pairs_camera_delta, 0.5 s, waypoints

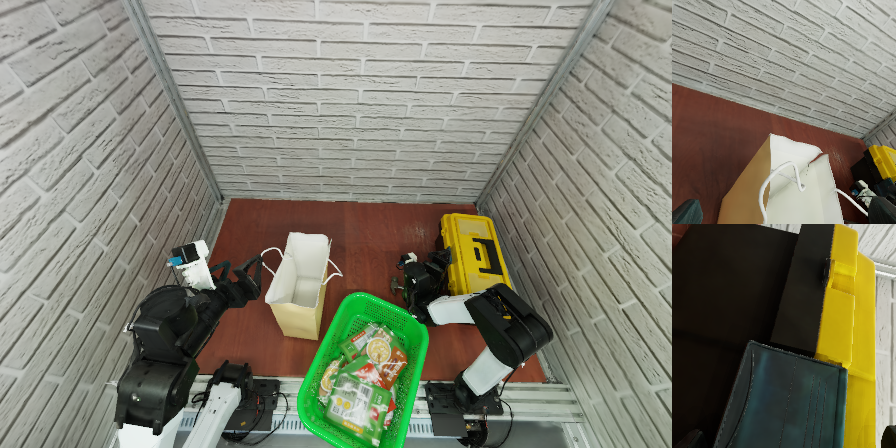R 351 129 880, 72 -45 52, -6 -79 -61, 88. L -199 83 568, 27 -60 76, 88 -18 -45, 88. Camera 890, 2 -63 -78

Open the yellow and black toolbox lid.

R: position x=+1 y=+0 z=-1 rotation rx=-0.2 ry=-1.3 rz=-0.7
